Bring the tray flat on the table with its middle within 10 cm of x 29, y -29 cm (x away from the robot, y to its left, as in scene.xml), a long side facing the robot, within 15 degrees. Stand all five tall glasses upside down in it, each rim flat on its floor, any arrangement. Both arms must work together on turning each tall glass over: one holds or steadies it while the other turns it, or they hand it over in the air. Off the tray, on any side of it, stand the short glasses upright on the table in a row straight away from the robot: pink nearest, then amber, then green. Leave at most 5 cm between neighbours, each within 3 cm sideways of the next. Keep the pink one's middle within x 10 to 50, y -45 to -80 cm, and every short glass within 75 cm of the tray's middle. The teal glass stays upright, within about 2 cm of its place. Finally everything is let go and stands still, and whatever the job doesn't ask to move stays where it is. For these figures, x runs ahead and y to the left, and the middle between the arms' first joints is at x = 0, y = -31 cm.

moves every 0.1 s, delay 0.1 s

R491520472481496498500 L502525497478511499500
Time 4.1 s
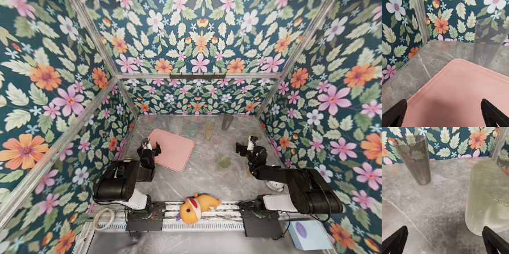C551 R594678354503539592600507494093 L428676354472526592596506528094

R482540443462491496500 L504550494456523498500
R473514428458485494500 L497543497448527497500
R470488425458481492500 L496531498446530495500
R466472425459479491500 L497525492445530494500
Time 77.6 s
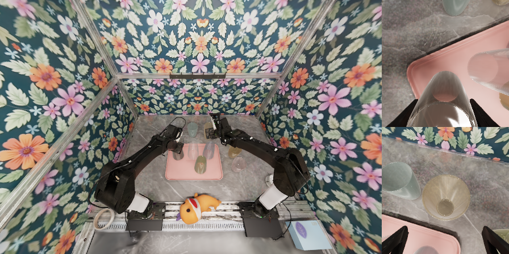C551 R538661371482569571597499525092 L478672346518590540591500459063

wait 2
R496503513501499502500 L501500502
R493507526503499503500 L502502503
R489516534503498503500 L501503502
R488518537503498503500 L501505501
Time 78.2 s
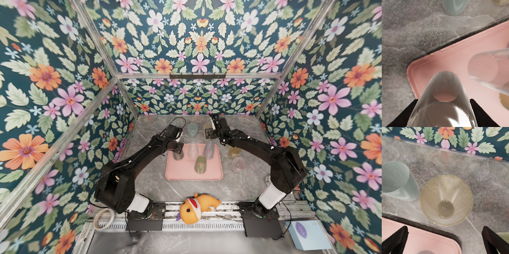C551 R538665374483569570597499525092 L478672347518590540591500459063

R488514534503498503500 L500504500500500500531
R487511532503498503500 L500503499499500500531
R489507527503498502500 L497504493496500501520
R491506522502498501500 L495504488494500502500
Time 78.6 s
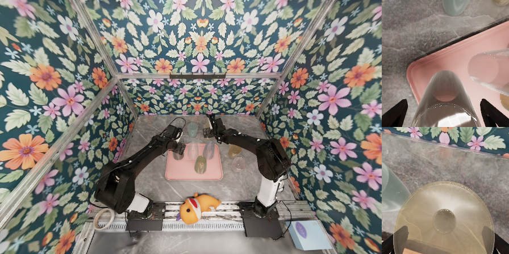C551 R536676383483570569597499524092 L478673347518589541591500459092

R494500514 L499490487493500500500
R495495509 L503474488493500497500
R496491506502499502472 L514448496497499486500
R496491507502499502472 L524430502500497476500
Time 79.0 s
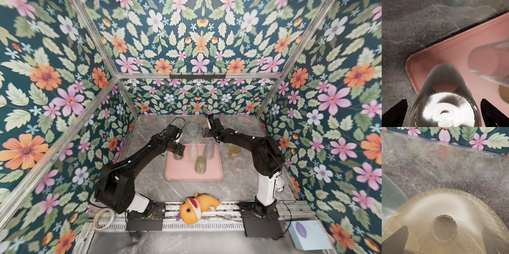C551 R535679385483570569597499525086 L478670344517592536591499459092

R498494503499499501486 L522433502499493463500
R500496499497499499487 L517444501496489455500
R495482496496499503487 L511455498492487449500
R490469492496498507487 L514456498492488446500
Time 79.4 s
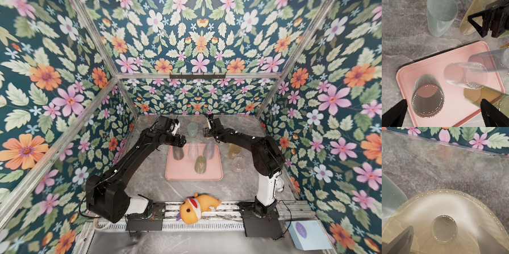C551 R535679385484571568597498525078 L482651346543580541589470466092

R482446486497499519490 L516454497493489444500
R476424480500500530490 L517448498495489443500
R477411478501502543490 L516443496497490443500
R479408477501503552490 L515439495498491443500
